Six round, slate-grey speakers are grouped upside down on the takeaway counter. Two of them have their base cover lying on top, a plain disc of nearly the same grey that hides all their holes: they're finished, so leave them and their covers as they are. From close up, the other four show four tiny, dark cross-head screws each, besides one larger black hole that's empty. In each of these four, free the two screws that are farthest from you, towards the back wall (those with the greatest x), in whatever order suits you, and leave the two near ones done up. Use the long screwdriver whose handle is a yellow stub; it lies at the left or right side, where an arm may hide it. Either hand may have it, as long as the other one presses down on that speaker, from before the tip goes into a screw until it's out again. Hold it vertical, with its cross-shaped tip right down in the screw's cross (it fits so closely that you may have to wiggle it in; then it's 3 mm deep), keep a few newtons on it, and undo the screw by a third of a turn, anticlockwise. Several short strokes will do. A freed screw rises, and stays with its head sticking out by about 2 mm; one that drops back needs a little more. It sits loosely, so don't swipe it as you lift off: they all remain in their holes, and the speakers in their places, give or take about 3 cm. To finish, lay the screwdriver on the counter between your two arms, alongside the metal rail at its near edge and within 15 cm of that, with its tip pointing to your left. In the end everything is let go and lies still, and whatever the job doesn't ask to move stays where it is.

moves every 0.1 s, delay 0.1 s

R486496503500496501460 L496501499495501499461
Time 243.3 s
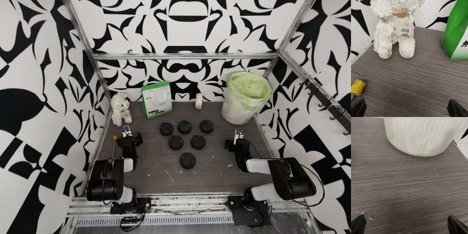C551 R603712374521550584598486483096 L434702375470534589595499532095

R472493507500492501460 L492502498491502499461
R451486512500486502460 L486501498484503498480
R439477519501483503466 L483498499481505497500
R432472523502481504476 L483502498476506496500
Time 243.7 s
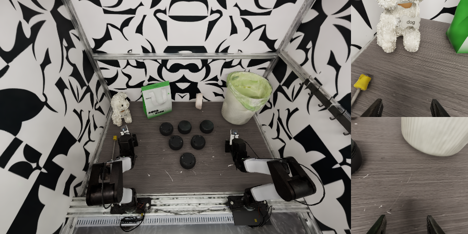C551 R591711375510552585599486497031 L429702374471545584595500533057

R431473522502481505492 L485509493472508496500
R431480519500480504500 L488516489469509495500
R430485518498480504500 L489518486469509494500
R428487518498479503500 L490520485468509494500
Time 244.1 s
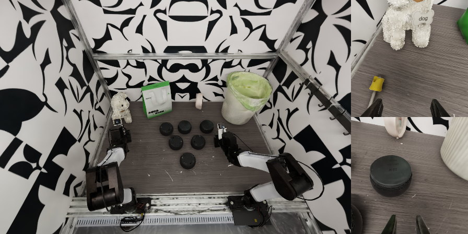C551 R568704381489551586598490518023 L421701375476564573596504529057

R426487519499478504500 L490520484468509494500
R425490518499478504500 L490517484468509494500
R425492517499477503500 L489514483469508494500
R424494517500476503500 L488512482469508493500
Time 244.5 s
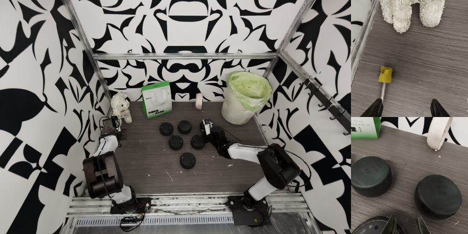C551 R545702387469552580592494539023 L415704374483583553597506522057

R423496517500476503500 L488512481469508493500
R422499517500476503500 L488511480469508493500
R422501515500475503500 L489511478469508493500
R422502514500475504500 L488510477469507493500
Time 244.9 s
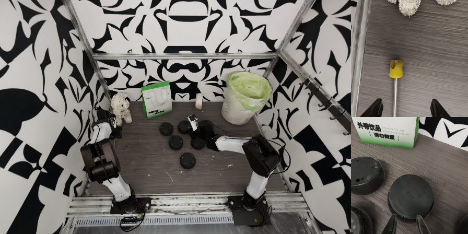C551 R521703392450551570580497559023 L410706373490595530599506514057

R423503513500475504500 L486508476468507493500
R430503511500477503500 L487507475470506494500
R436503508500478503500 L489506474472505495500
R459502503500485502500 L496504474479504496500
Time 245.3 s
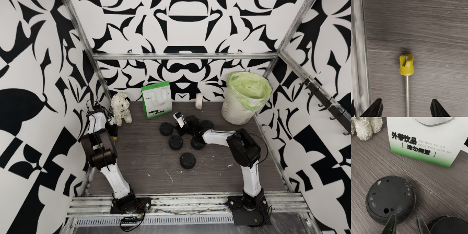C551 R499705397434549557566500575023 L404709372496600507600503508057

R477500499500490501500 L500502477485503496500
R490500497500494500500 L502500481490502497500
R493498499501496500500 L501500487493501498500
R493496501501497501500 L500500490495501499500
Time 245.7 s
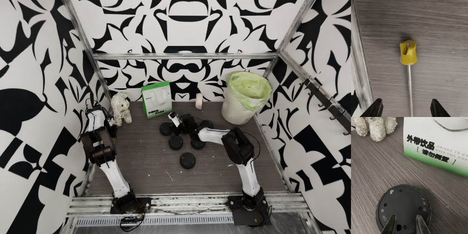C551 R494707397431550552561501579023 L404709369499600498600502506057

R493496501 L499501492495500499500
R494497501 L499501494496500499500
R496499501 L499501496
R498501500 L500501497
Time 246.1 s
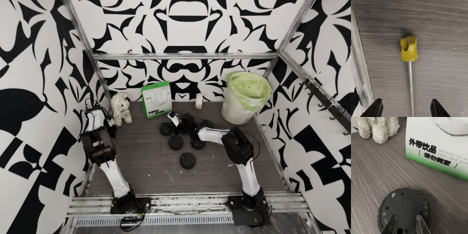C551 R493705397429549551559501581023 L404709368499600495600501506057

hold
hold
hold
hold
L500507503500498500476
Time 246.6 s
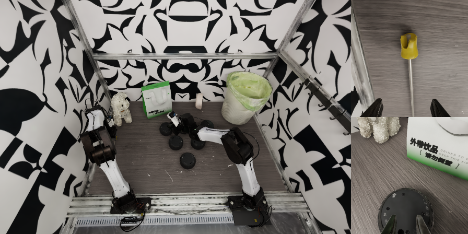C551 R493706397429549551559501581023 L404709367499600494600501505057

L501514505500497500476
L501526507500495500486
L502535508501494500500
L503538506501494500500
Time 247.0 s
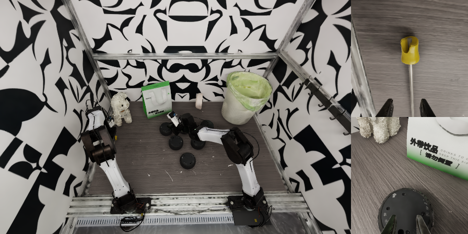C551 R493706397429549551559501581023 L403714368500600493600501508032

L503537505501496500500
L502527505502497500500
L502519505502497501500
L502511504
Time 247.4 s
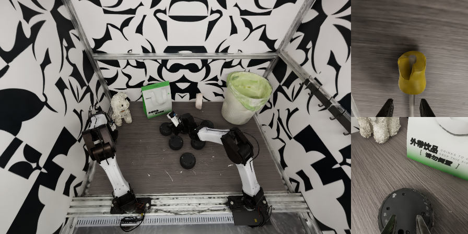C551 R493706397429549551559501581023 L403723368500600493599501510032

L503508503
L504507501500498500468
L504507500500499499468
L504507499500499499488
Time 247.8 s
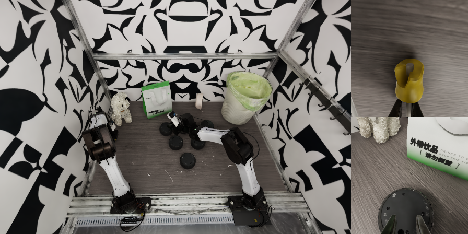C551 R493706397429549551559501581023 L403723369499600494599502511005

L505507499
L505507499
L504506499
L504505493
L505504488
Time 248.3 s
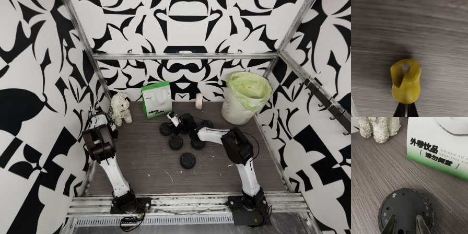C551 R493706397429549551559501581023 L403723369499600494599502511005

L506504480
L507504474
L507505472
L505506472
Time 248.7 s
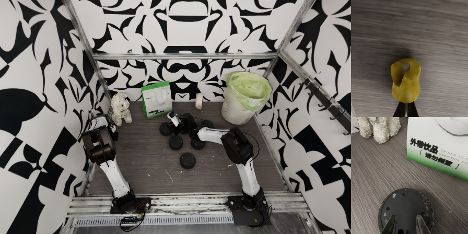C551 R493706397429549551559501581023 L404723364497600496599503511005

L503506480498500498496
L502505486497500498496
L502505490497500498522
L502505490497500498522
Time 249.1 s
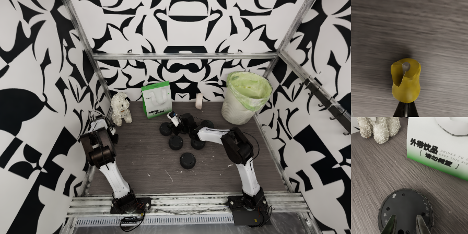C551 R493706397429549551559501581023 L405723362497600496599503512010

L502505491498500498516
L500502495
L500500497
hold
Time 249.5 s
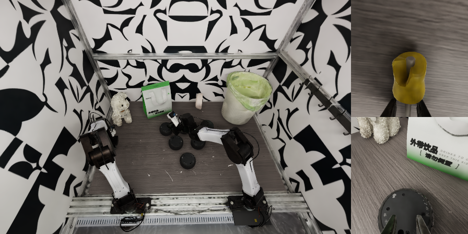C551 R493706397429549551559501581023 L405725359499600494599502512026

L501491500500501500530
L501484500500501500530
L502471501500501500516
L501459504
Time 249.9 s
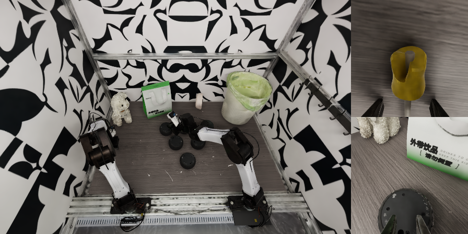C551 R493706397429549551559501581023 L406724358500600491599501512055

L500453508503500501500
L501453507503500501500
L503463504503500501500
L503474502
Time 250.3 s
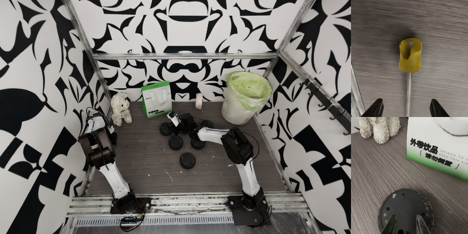C551 R493706397429549551559501581023 L405715360500600492599501512055

L503482501
L502484503503500501500
L501484505504500502500
L501484506504500502500
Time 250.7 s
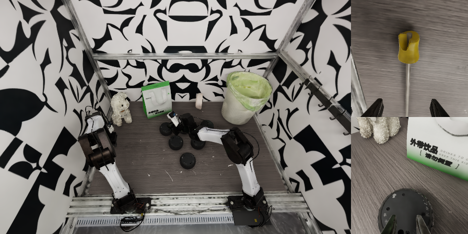C551 R493706397429549551559501581023 L405714358501600490599500512055

L500485506504500502500
L500489506504500502500
L501495504
L501500502
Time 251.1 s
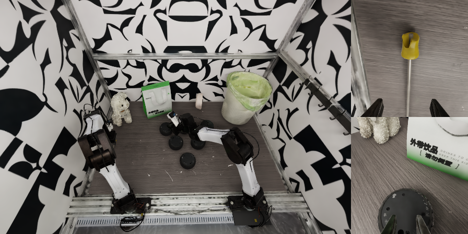C551 R493706397429549551559501581023 L405709359499600494599502512055

L501503501
L500503501
L500503500
L500503500
L501503499
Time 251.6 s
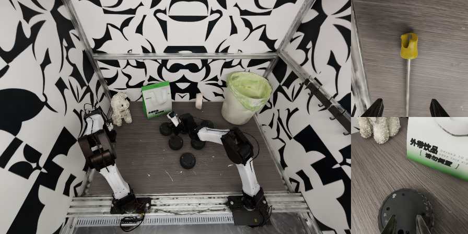C551 R493705397429548551559501581023 L405710360499600494599502512055

L501502499
L501502499
L500502499
L500502499
L500502499
L500502499
L500502499
L500502499
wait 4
R498503499501500500500 L499505508500501500500
R496506497502500501500 L498510517500503500500
R494512496 L497519527500504500500
R493518494502500502500 L496524535501504500500
R494517496 L497518529502503501500
R497516498 L497517523502502501500
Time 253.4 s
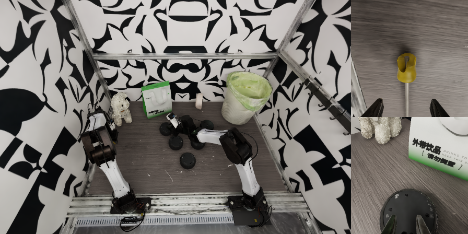C551 R491709395428547552558500581023 L405717367500600493600501509055

R498512500 L497515518503501501500
R498508501 L497514516
R500510499499501500500 L497514514
R501512497497500498500 L498513514501501501500
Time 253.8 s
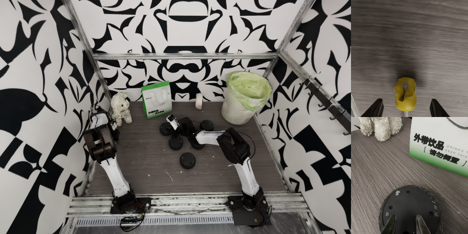C551 R491711396428545552559500581023 L404722369499600493600501508055

R502514495496500497500 L499512511
R503516494495500496500 L499510509
R503517494495500496500 L499506508
R504519493494500495500 L498504506
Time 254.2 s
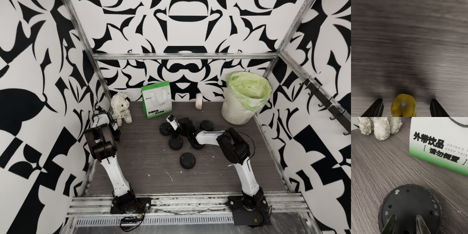C551 R491712395428546552559500581023 L404725371499600494600501507055

R504520492493500495500 L499505504
R505522492493500494500 L500505503
R505521492493500494500 L500505502
R504519493494500495500 L500505502499500500460
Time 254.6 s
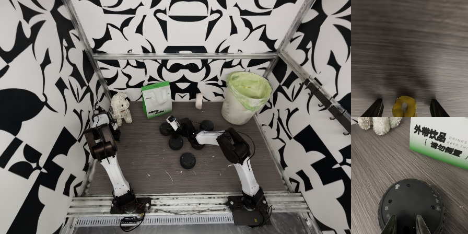C551 R492714394430550551559501581023 L404725371499600494600502507055

R503516494495500496500 L500505502499500500460
R503516494495500496500 L500505502499500500463
R503516494495500496500 L499505502499500500477
R503516494495500496500 L499505502499500500478
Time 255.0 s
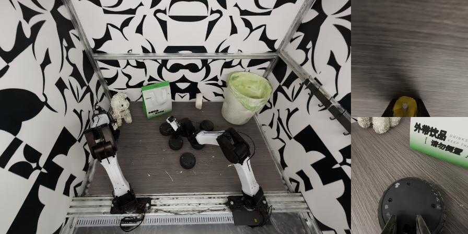C551 R492714394430550551559501581023 L404725371499600494600501507023

R503516494495500496500 L499505502499500500478
R503516494495500496500 L500505502
R503516494495500496500 L499505501
R503515494495500496500 L499505502
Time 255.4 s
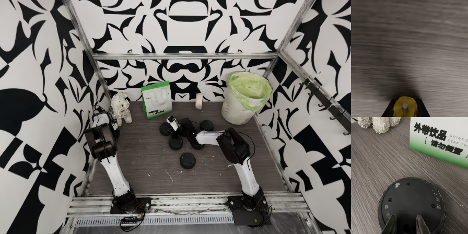C551 R492714394430550551559501581023 L404725371499600494600501507023

R503515494495500496500 L499505502
R503515494496500496500 L499505502
R503515494496499496500 L499505502
R503515494496499496500 L499505502
R503515494496499497500 L499505502
R503515494496500496500 L500490501
R503515494496500496500 L500476500501501501490
R503515494496500496500 L500476500
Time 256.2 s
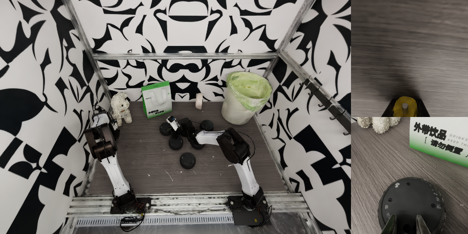C551 R492714394430550551559501581023 L404724372499600494600501507023

R503515494496499496500 L500479499
R503515494496499496500 L500482498
R503515494496499497500 L499483498
R503515494496499496500 L499483499
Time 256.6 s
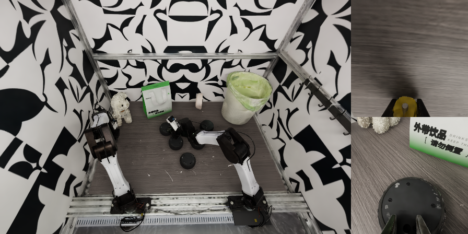C551 R492714394430550551559501581023 L404723372500600493600501507023

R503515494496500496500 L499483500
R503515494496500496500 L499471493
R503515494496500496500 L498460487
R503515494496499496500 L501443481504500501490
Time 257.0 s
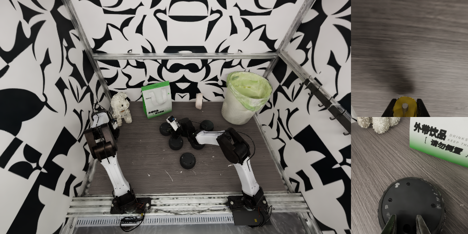C551 R492714394430550551559501581023 L405718371499600494600501507023

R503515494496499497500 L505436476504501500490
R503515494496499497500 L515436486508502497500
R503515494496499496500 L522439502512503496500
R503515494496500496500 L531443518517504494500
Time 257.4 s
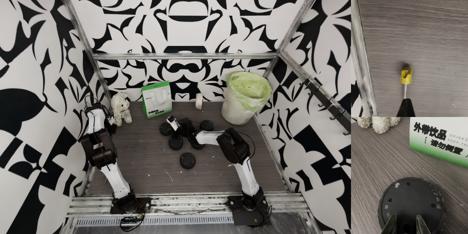C551 R492714394430550551559501581023 L408697367498600503600502506000

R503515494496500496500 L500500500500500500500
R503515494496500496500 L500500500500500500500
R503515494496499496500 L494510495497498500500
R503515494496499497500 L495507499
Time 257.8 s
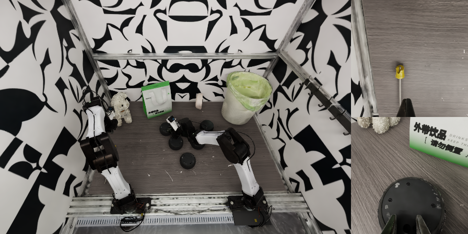C551 R492714394430550551559501581023 L411690369498600509600501504000

R503515494496499496500 L496507500
R503515494496499496500 L496507500
R503515494496500496500 L493514498498500500540
R503515494496500496500 L491520495497501501540
R503515494496500496500 L489532490495501501540
R503515494496499496500 L488539486494502501517
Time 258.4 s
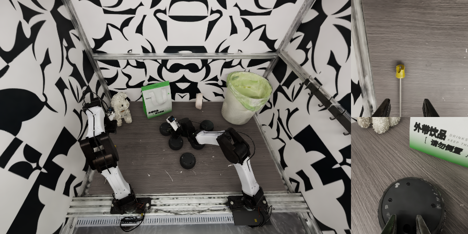C551 R492714394430550551559501581023 L411694367499600507600501504047

R503515494496499496500 L487541485494503501509
R503515494496499496500 L486541486495503502500
R503515494496499497500 L486541488495504502500
R503515494496500496500 L486543488495504502500
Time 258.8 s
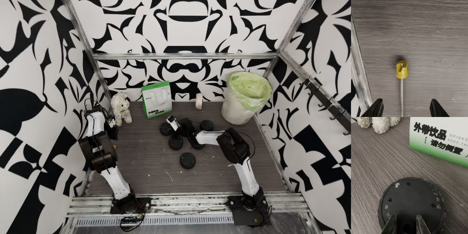C551 R492714394430550551559501581023 L409705361499600499600501502055

R503515494496500496500 L488544492496503501500
R503515494496500496500 L489545494496502501500
R503515494496499496500 L492538497496502501500
R503515494496499496500 L494532501497502500500
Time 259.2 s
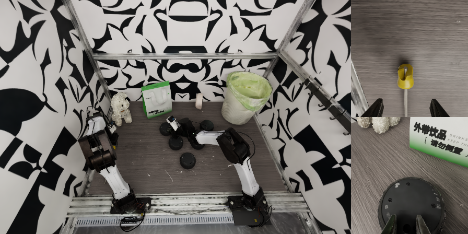C551 R492714394430550551559501581023 L407715359499600495600501501055

R503515494496499496500 L495528504
R503515494496499496500 L497527503
R503515494496500496500 L498523501
R503515494496500496500 L500521501
